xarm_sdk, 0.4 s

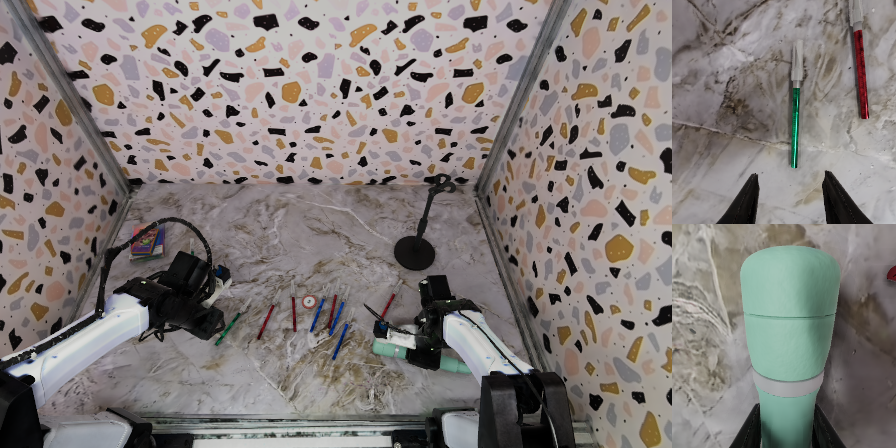R 188 -272 25, 9 15 -98, 96 -27 4, 32. L 244 191 82, 28 -15 -95, -47 -88 0, 45. Camera -136 -75 877, 64 -2 -76, -2 -100 1
right.set_servo_cartesian([187.7, -271.6, 24.7, 177.5, -9.9, 74.5])
right.set_gripper_position(281)
left.set_servo_cartesian([244.0, 191.3, 81.9, 179.8, -18.6, -28.1])
left.set_gripper_position(390)

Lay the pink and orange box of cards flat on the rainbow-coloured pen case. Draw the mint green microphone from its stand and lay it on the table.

right.set_servo_cartesian([178.6, -272.7, 19.5, 180.0, -8.7, 74.5])
right.set_gripper_position(467)
left.set_servo_cartesian([243.9, 191.2, 81.9, 179.8, -18.6, -28.1])
left.set_gripper_position(381)
